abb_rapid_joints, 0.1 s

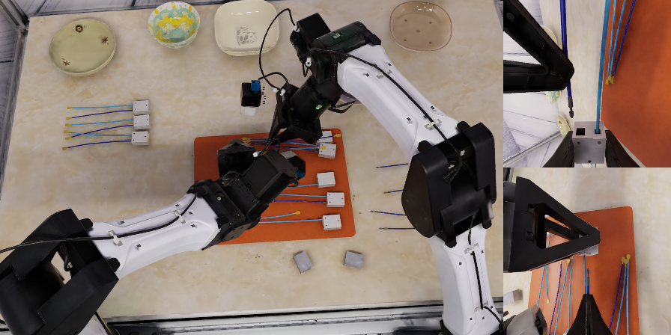R joints 28 134 121 -77 -38 -63, 360 1 106, -26 55 -79, 96 9 -26, 1. L joints -50 101 54 -8 -44 47, 343 71 86, 81 10 -57, -57 -4 -82, 24. Camera 6 12 853, 37 4 -93, 1 -100 -4
T_ROB_R: MoveAbsJ [27.9,134.3,120.7,-76.7,-38.0,-63.1], vmax, fine, tool0;
T_ROB_R: g_MoveTo 0.6;
T_ROB_L: MoveAbsJ [-49.9,101.1,53.9,-8.3,-43.5,47.1], vmax, fine, tool0;
T_ROB_L: g_MoveTo 24.2;

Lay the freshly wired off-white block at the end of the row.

T_ROB_R: MoveAbsJ [27.9,134.4,121.3,-77.0,-38.0,-63.2], vmax, fine, tool0;
T_ROB_R: g_MoveTo 0.0;
T_ROB_L: MoveAbsJ [-49.9,100.5,54.1,-8.5,-43.5,46.9], vmax, fine, tool0;
T_ROB_L: g_MoveTo 0.0;
